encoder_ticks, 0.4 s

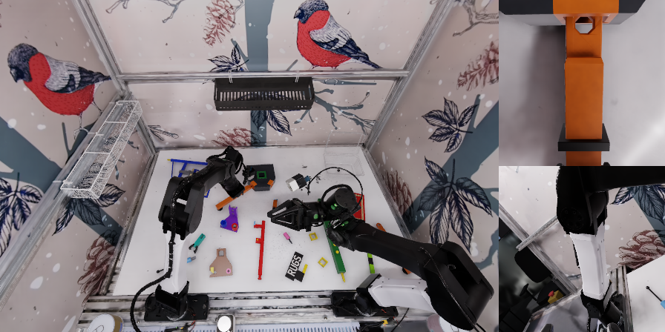R joints 35 72 33 51 -63 50, 171 -4 305, -15 98 11, 76 18 -63, 30. L joints -21 124 94 -48 8 31, 425 118 42, 16 -19 -97, -80 -60 -2, 18. Camera -126 65 876, 65 -1 -76, -2 -100 -1
2446,2870,2424,2627,1333,2616,30,1811,3460,3122,1506,2135,2405,18

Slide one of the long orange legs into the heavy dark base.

2446,2870,2424,2627,1333,2616,30,1803,3482,3147,1510,2134,2396,0
